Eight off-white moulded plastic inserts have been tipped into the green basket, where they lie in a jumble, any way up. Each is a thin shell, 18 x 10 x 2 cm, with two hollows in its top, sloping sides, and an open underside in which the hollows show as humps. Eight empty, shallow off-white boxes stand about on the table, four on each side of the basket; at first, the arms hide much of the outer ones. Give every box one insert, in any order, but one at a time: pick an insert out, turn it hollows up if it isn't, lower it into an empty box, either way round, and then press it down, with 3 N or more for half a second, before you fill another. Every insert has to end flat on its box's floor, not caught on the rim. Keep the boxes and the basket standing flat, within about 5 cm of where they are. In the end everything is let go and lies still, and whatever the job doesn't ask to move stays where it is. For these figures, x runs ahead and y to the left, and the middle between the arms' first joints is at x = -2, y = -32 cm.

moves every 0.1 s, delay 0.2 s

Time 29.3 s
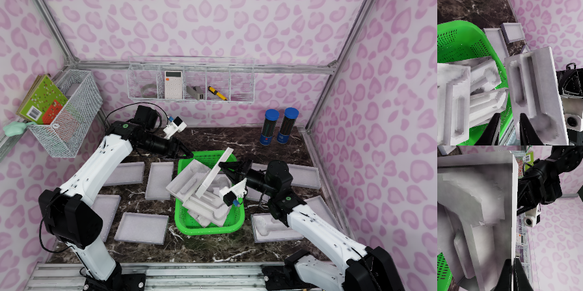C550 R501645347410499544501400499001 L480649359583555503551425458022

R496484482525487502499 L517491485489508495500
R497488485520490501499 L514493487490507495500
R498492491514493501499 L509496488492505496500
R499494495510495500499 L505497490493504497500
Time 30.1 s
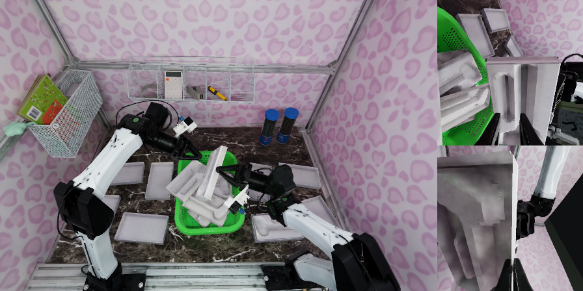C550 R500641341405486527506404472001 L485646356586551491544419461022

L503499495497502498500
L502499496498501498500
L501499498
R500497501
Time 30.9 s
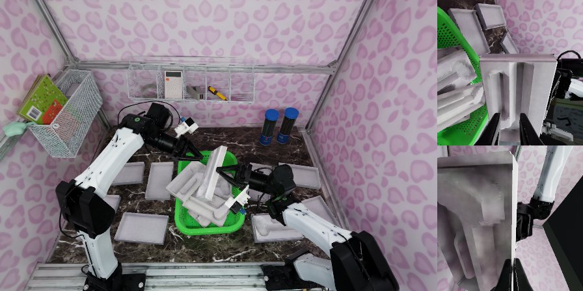C550 R500641341404487525506405470001 L486645354587548488541417463022

R500497501
L500498500
L500498500
L499498499
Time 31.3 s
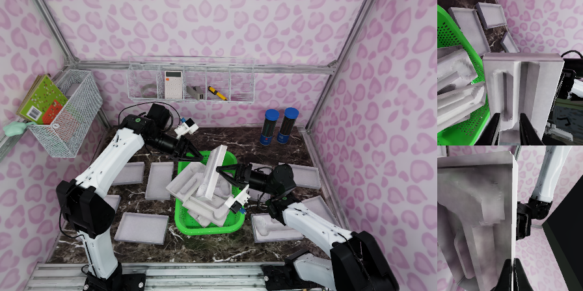C550 R500640341404486525506405469001 L486646354587548488541417463022

L499498499
L499498499
L499497499
L499497499
L499497499
L499497499
L500498499
hold
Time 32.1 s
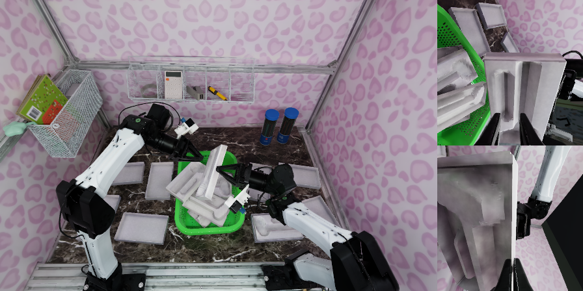C550 R500640341404486525506405469001 L486646354587548488541417463022

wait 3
L508505496498503499500
L514508492498504498500
L518509490497505497500
L515509493497504497500
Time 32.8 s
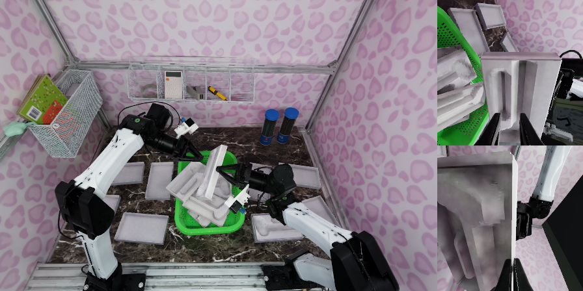C550 R500641341404486525506405470001 L488646353587548487541417463022

L512505497499502498500
L510505501
L510506501
L510506501500501500500
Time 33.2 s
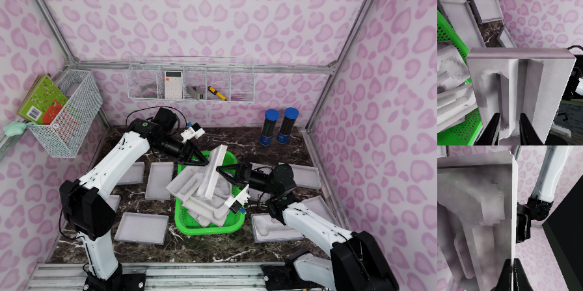C550 R500641341404486525506405470001 L492649351587547483539416463022

L510505502
L510505502500500500500
L510505504
L507506505
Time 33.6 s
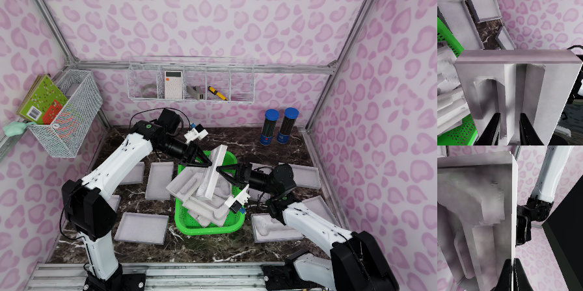C550 R500641341404486525506405470001 L494649350587547482538415463022

L505506504
L505506503
L504506503
L504506502
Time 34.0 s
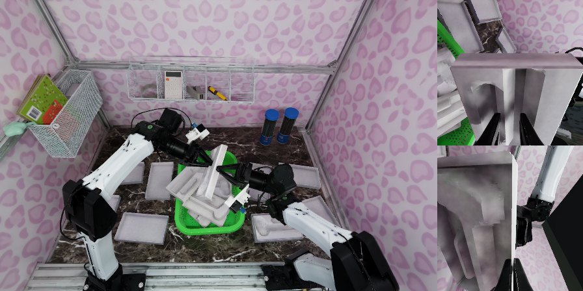C550 R500640341404486525506405469001 L495649351587547483539415463022

L504506502
L504505502
L503505502
L503505501
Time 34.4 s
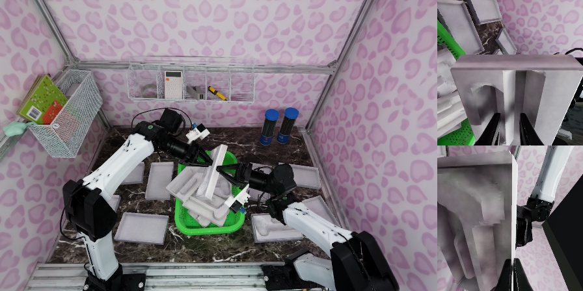C550 R500640341404486525506405469001 L495649351587547484539416463022

L503504501
L501504501
L500502500
hold
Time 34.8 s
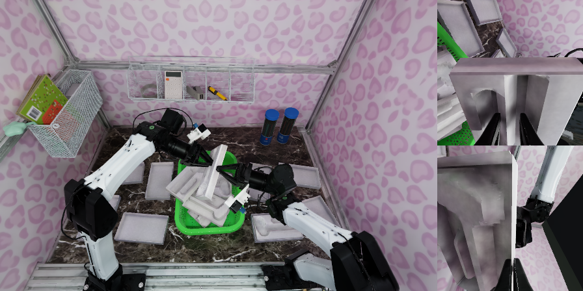C550 R500640341404486525506405470001 L496650351587547483539416462022

hold
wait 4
L499500500499499500478
L499500500499499500478
L500499499499500499486
